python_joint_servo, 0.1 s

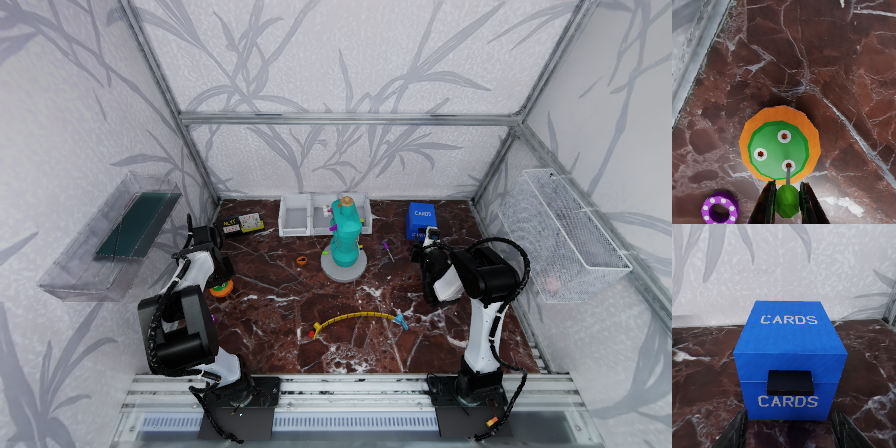R joints 10 121 36 77 17 2, 469 -272 81, 98 -11 -15, -11 -99 0, 51. L joints 19 88 57 -40 -7 -11, 304 427 86, 25 21 -95, 50 -86 -6, 12. Camera -120 57 887, 63 -1 -77, 0 -100 1
right.servo_j([0.175, 2.113, 0.628, 1.345, 0.294, 0.035])
right.gripper.move(0.051)
left.servo_j([0.334, 1.542, 0.994, -0.697, -0.118, -0.187])
left.gripper.move(0.012)

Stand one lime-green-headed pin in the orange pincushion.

right.gripper.move(0.052)
left.servo_j([0.335, 1.548, 0.979, -0.675, -0.116, -0.185])
left.gripper.move(0.005)
